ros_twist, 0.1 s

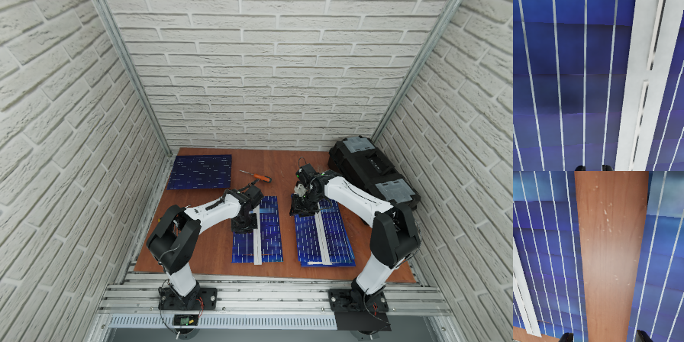R 288 -102 110, -2 30 -95, 2 -95 -30, 39. L 236 101 55, -1 -11 -99, 9 -99 11, 12. Camera -122 63 878, 64 0 -77, 1 -100 0

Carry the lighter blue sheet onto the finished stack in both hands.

right_twist: {linear: {x: -0.001, y: 0.042, z: -0.029}, angular: {x: 0.00, y: 0.00, z: 0.00}}
right_gripper: {position: 0.040}
left_twist: {linear: {x: 0.106, y: 0.142, z: -0.033}, angular: {x: -0.54, y: 0.02, z: -0.03}}
left_gripper: {position: 0.011}
